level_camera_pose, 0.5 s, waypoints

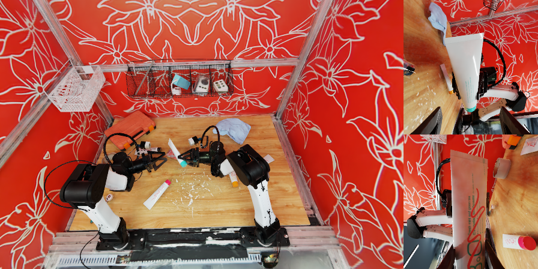R -122 733 461, -100 -4 -6, -5 99 16, 33. L -204 723 462, 93 1 37, 7 -98 -16, 67. Camera 888, -2 77 64, 100 3 0
R470683365400496494495599516033 L449681365593501537507402484067

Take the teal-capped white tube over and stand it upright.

R469682364400494493493598518000 L449680366593500537507402483066
